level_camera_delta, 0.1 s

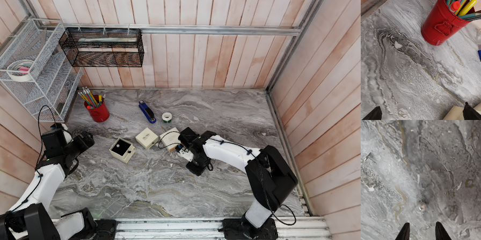R 85 835 322, 0 100 1, 62 -1 79, 30. L -411 762 415, -7 66 74, 82 -39 42, 90. Camera 887, 1 82 57, 100 -1 0

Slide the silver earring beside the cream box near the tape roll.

R499530501499502500501 L500500500500500500502
